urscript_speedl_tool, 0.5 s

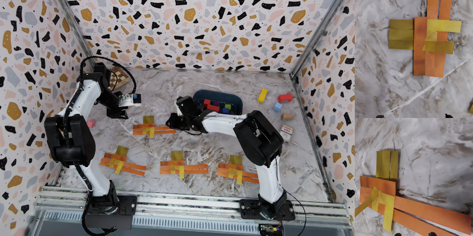R -51 835 502, -62 71 33, 78 60 16, 21. L -242 749 511, 32 94 13, 13 9 -99, 46. Camera 893, -2 84 54, 100 2 0

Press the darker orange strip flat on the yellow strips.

speedl(in_tool([0.047, -0.018, -0.085, 0.01, -0.01, -0.01]), a=5) # right
rq_move(76) # right
speedl(in_tool([-0.007, -0.001, -0.041, 0.08, 0.04, 0.02]), a=5) # left
rq_move(76) # left
